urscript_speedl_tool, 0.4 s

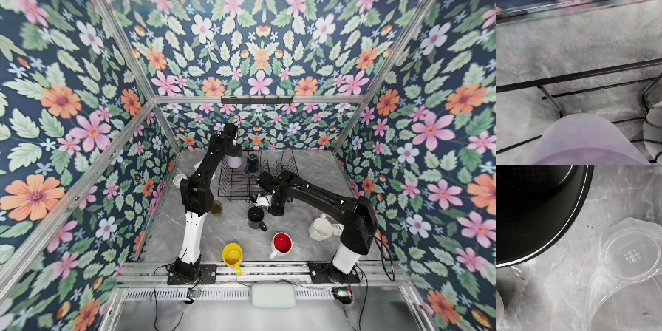R 127 690 284, 2 100 -3, 25 2 97, 36. L -86 621 609, 10 83 56, 99 0 -16, 69. Camera 801, 0 77 63, 100 0 0

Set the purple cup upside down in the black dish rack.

speedl(in_tool([-0.005, -0.005, 0.051, 0.01, -0.01, 0.00]), a=5) # right
rq_move(159) # right
speedl(in_tool([-0.038, 0.000, 0.066, 0.01, 0.00, 0.00]), a=5) # left
rq_move(179) # left
